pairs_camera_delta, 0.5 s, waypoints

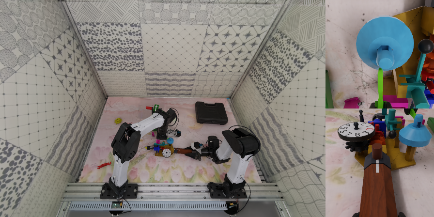R 162 291 885, -96 8 27, 11 -76 64, 32. L -3 196 887, -2 63 78, -10 78 -62, 9. Camera 888, 2 -64 -77

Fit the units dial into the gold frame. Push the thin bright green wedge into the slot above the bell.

R: position x=+0 y=+0 z=+0 grip=-32 | L: position x=+5 y=+3 z=-1 rotation rx=-0.6 ry=-0.5 rz=+0.7 grip=-9
